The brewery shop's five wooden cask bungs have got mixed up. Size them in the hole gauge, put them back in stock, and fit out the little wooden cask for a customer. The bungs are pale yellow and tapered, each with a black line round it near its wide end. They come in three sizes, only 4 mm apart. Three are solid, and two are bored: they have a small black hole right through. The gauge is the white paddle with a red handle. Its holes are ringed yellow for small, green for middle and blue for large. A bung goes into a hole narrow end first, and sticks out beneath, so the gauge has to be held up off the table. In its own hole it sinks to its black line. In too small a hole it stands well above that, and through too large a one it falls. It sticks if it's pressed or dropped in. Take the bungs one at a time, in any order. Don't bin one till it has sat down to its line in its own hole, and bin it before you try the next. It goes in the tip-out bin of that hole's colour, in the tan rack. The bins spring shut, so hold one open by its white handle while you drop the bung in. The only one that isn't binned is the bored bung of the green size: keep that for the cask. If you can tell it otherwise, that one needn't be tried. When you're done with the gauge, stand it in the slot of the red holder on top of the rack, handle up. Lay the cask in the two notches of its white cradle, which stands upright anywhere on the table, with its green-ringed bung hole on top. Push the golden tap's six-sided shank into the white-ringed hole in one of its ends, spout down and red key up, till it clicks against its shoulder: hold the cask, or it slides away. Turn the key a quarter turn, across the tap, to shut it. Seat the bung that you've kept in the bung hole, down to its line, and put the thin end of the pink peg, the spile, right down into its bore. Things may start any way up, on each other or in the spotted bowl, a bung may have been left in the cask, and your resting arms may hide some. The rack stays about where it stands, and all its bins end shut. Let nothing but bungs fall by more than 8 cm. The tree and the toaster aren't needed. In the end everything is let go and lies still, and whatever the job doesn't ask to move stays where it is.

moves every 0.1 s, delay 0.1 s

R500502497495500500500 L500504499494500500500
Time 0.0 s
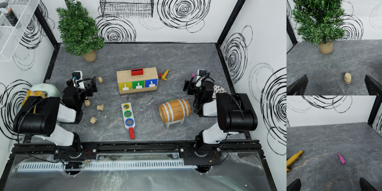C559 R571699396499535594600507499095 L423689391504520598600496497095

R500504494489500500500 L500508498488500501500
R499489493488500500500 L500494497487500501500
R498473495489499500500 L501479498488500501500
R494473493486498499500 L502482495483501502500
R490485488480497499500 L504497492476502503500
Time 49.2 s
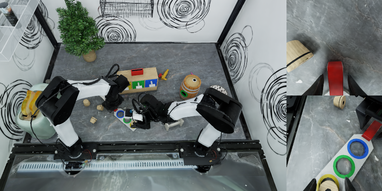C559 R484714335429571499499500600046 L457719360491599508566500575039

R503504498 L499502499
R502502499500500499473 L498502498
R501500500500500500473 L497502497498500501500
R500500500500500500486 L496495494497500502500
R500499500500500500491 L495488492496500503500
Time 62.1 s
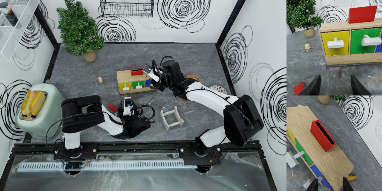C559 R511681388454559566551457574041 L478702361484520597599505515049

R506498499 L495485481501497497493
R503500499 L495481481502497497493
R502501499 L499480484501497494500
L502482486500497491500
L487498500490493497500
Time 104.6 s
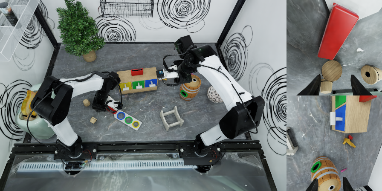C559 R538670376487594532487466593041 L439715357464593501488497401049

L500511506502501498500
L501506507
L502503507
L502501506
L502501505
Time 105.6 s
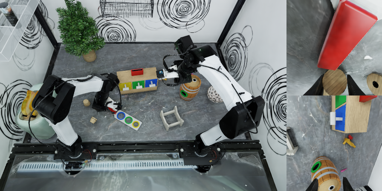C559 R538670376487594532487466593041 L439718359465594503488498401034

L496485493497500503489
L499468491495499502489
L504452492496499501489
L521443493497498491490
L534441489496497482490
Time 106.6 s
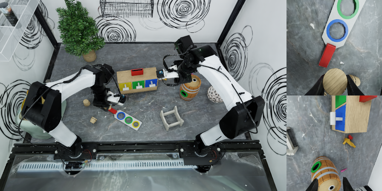C559 R538670376487594532487466593041 L457706349522596483492485402034

L560472491502502432490
L550463498509502436490
L540460502514502440490
L536469507515501453490
L535479510515500463490
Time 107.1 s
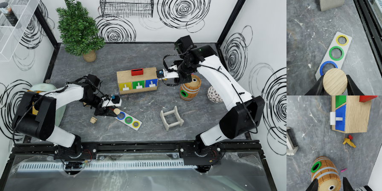C559 R538670376487594532487466593041 L468704344573567488489493401034

L538492507511501474490
L540501501507502482490
L535509496503503487490
L527512495502502491490
L516510498501501493490
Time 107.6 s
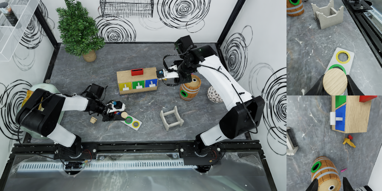C559 R538670376487594532487466593041 L477711341582555488488497401034

L511507499501501494490
L509500502502501494490
L508495502502501495490
L508490502503502495490
L507490501502502495490
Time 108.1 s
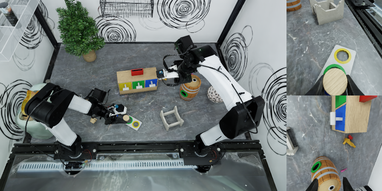C559 R538670376487594532487466593041 L478715341583554489489497401034

L507490500502502495490
L507490500502502495490
L506492499501502496490
L504493499501502497490
L502495500
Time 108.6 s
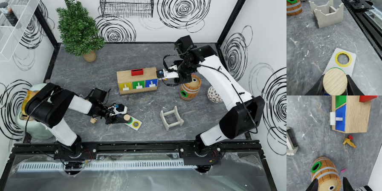C559 R538670376487594532487466593041 L480714341585552488487498401034

L501497501
L501497501
L501498502
L501498502
hold
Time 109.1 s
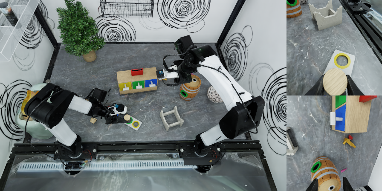C559 R538670376487594532487466593041 L480713341585551488487498401034

hold
L503502501
L505505500
L504505500
L502506500
L500506501
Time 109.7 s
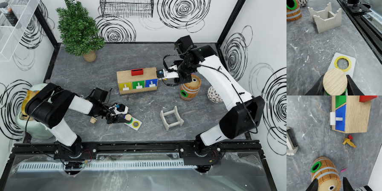C559 R538670376487594532487466593041 L482712341586550488485501401034

L499506501
L498510501
L498513500
L498514500
L498513500
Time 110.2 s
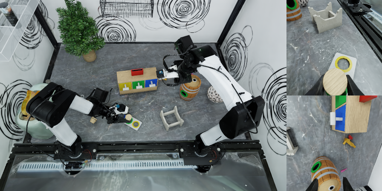C559 R538670376487594532487466593041 L482714341586550488485501401034

L498512500
L498512500
L497513498498498502490
L497514497498498502490
L496512497498499502490
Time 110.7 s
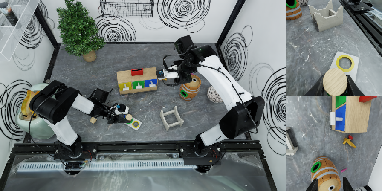C559 R538670376487594532487466593041 L482715342586549488486502401034

L496511496497499503490
L496510495497499503516
L495510494496499503516
L492509492496500504512
L489506490495501504500
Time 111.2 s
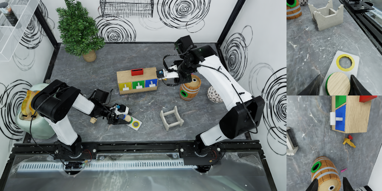C559 R538670376487594532487466593041 L482716341586550487485500401048

L483503490495501505500
L480498490495501505500
L474493497498501507500
L471491501500502510500
L468493510504506518500
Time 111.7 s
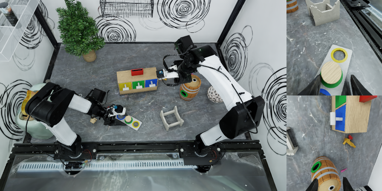C559 R538670376487594532487466593041 L476714341583554486485498401049

L466498515507509526500
L460501517509514533500
L452503514509517537500
L444507512507522540491
L438511512505525541491
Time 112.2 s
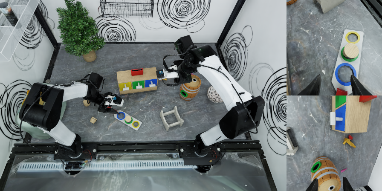C559 R538670376487594532487466593041 L467708355561578491470512405045

L444515508500523536494
L451514504497519530500
L463512494495513521500
L473508490494508514500
L480507488494504509500
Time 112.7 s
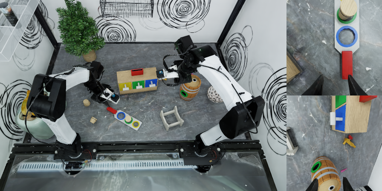C559 R538670376487594532487466593041 L455710361534593486449505414040

L485505490494502507500
L487505492495501506500
L488504493495500505500
L490504494496500504500
L494502495497500503500
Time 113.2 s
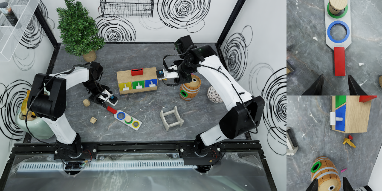C559 R538670376487594532487466593041 L452711359529594482448500415040

L497501497
hold
hold
hold
hold
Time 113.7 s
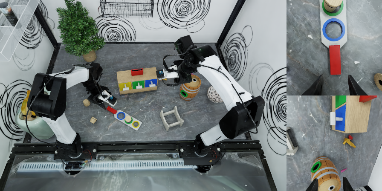C559 R538670376487594532487466593041 L451711359528594481448498415040

L502505503502499500500
L502511505503497500500
L503516503503497501500
L503521499
L503521496500498501500
L504519496
L505515496500499500500
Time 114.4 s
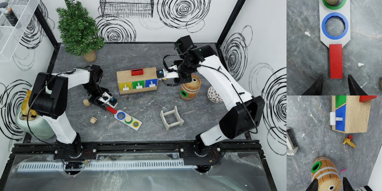C559 R538670376487594532487466593041 L451717359527595482450498414040

L504512496
L504509497
L503506497
L503505497
L503505496
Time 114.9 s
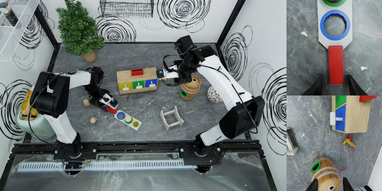C559 R538670376487594532487466593041 L451719359527595483450499414040

L503505496
L503504496
L502503497499500500460
L502503498499500500460
L501503497498500501478
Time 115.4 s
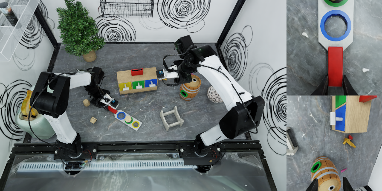C559 R538670376487594532487466593041 L452719359528595483450499413023

L501503498498500501478
L502502499498500501478
L502502500
L502502501
L502502502
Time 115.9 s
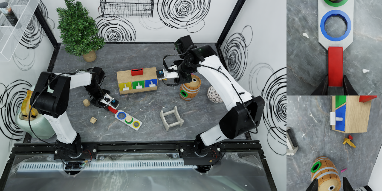C559 R538670376487594532487466593041 L452719359527595483451499413023

L502503502
L502503502
L502503502
L502503502
L502503502
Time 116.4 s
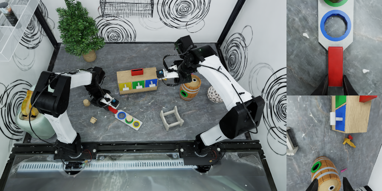C559 R538670376487594532487466593041 L452719359527595482451498413023

L502503502
L501503502
L501503501
L501503501
L501503501
L501503501
L501503501
L501503501
L501503502
L501503502
L501503501
L501503501
L500499500
L499496498499501500490
L499492497
L500488497
L499484497
L499480498
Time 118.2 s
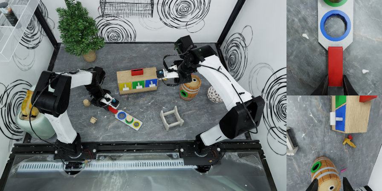C559 R538670376487594532487466593041 L452719358526594480450495413023

L500475501
L501472503
L501471505503500499490
L502471505504500498490
L501476504503500498490
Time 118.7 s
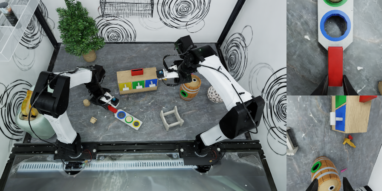C559 R538670376487594532487466593041 L452714359526594480450495413023

L501481503
L501484502
L501485503
L501485503503500499490
L501485503503500498490
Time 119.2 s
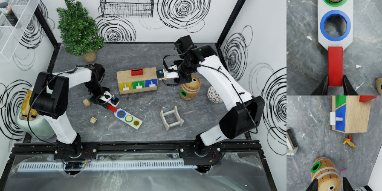C559 R538670376487594532487466593041 L452712359526594480450495413023

L501487503503500498490
L501491502
L500496501
hold
hold
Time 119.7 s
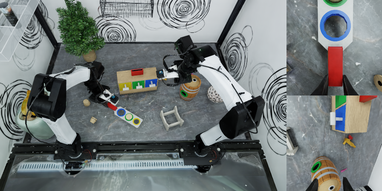C559 R538670376487594532487466593041 L453709359526595482450497413023

hold
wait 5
L502504502
L503508504502500499490
L502513504
L502518503
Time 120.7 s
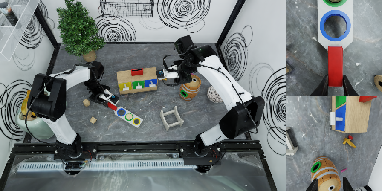C559 R538670376487594532487466593041 L453710360527595484450500414023

L500522499
L500524497
L499524496
L499523496497500501490
L499520496497500501490
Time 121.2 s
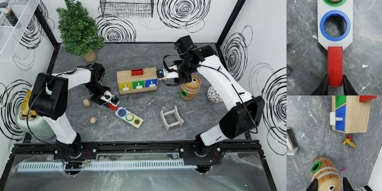C559 R538670376487594532487466593041 L453715361528595484450500414023

L499519495497500501490
L498516494
L498514493497500501490
L498513494497500501490
L498512494497500501490
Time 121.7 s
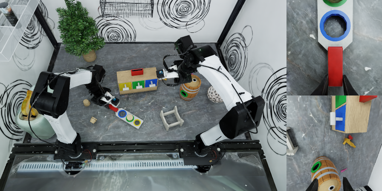C559 R538670376487594532487466593041 L453717361528595484450500414023

L498511494497500501490
L498511494
L498511492497500502518
L497509491496500502518
L495497492496500502516
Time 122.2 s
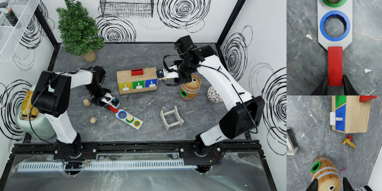C559 R538670376487594532487466593041 L453719359527594482450498414039

L493488494496500502500
L496476494497503503500
L501464497499506503500
L523459493503516503511
L542459485506525503511
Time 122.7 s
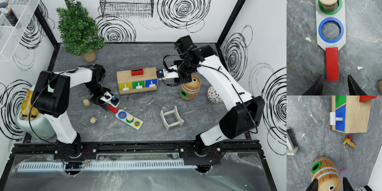C559 R538670376487594532487466593041 L458710358526594479442497419047

L559477470507532504506
L561493463508534504500
L546507463506528505500
L533514469505522506500
L516513487505512505500
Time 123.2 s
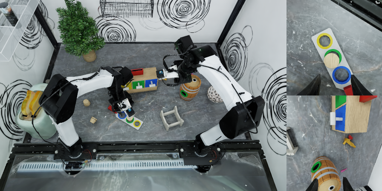C559 R538670376487594532487466593041 L480707342516595474414500449049

L505508501505505504500
L499503509505501503500
L498502510505500502500
L498502510505500502500
L498502510505500502500
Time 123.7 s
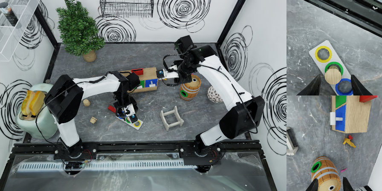C559 R538670376487594532487466593041 L482709341513596475412499453049

L498502508504500502500
L499501506
L500501504
L500501502
hold
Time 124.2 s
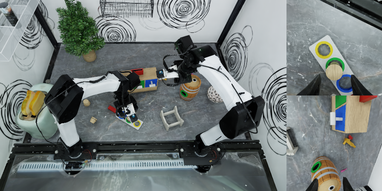C559 R538670376487594532487466593041 L481709342511597478412500453049

hold
hold
L502505503501499500500
L505510506503499500500
L504515505
L503518501
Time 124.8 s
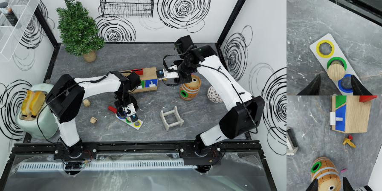C559 R538670376487594532487466593041 L482711344512597480412501453049

L500518496500500501500
L497518492
L497515492498499502500
L497512492
L497509493
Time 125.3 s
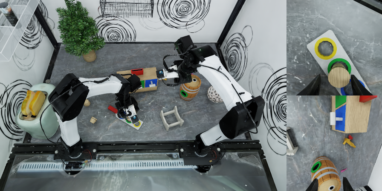C559 R538670376487594532487466593041 L482716345512597481412502453049

L497507492
L497505492
L497505493498499502500
L497505492498499502500
L497505492498499502500
L496504492498499502474
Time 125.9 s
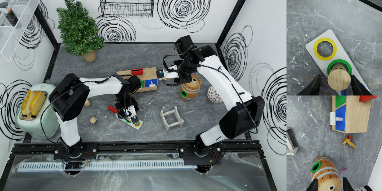C559 R538670376487594532487466593041 L482717344512597480412501452049

L497502493498500502474
R500499502500502501500 L498493495498500502486
R500499503501505501500 L497486494497500502491
R493502509501519505511 L500476496496498498491
R486505514501533509511 L504467500496496494491
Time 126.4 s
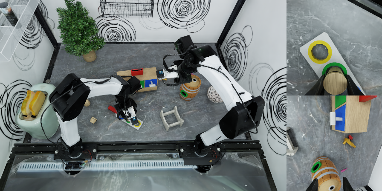C559 R538670376487594532491466594046 L481716342509597478412497452034

R472511519502548514506 L507463508495491486490
R462518522502558517500 L508460515495486479490
R455522520503563521500 L505459520494483475490
R453522519504566523500 L504459521493482472490
R451521515506566526500 L502453523493480467490
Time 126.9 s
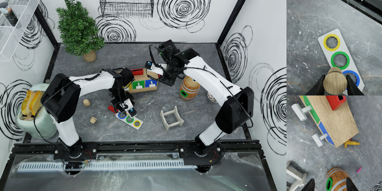C559 R520678380491592538556472578051 L480705350534591477425511435034

R448519512508565528500 L499446528494478461490
R448520506508560528500 L486434536498475456490
R449521500508555527500 L475424542503472453490
R458519498507544522500 L470430536506476459490
R466517496506534517500 L471440528508481467490
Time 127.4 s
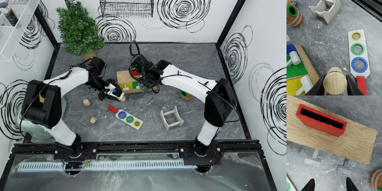C559 R500686376492589546593490536051 L468689364572569497463535414034

R482509502506523511500 L486458513507491478490
R493503506506515506500 L498473504505497485490
R500500508505510503500 L505481499504501490490
R501500508505507501500 L504484499503501493490
R501500507504505500500 L504484499503501494490
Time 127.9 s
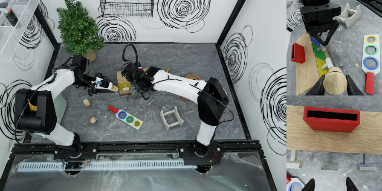C559 R495688375492587549598498519051 L464682368582557506477542412034

R502501507504504499500 L503485499503501494490
R501501505503503499500 L502487499503501495490
R501502503 L501491500502500497490
L500496501
hold
